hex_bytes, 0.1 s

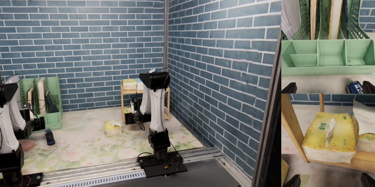R -52 519 1163, -28 40 87, 95 -1 31, 85. L -604 475 1021, -29 22 93, 95 -1 30, 93. Camera 581, 0 30 96, 100 1 0

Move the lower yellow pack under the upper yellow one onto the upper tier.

80580180180080080013D800800800800800800000
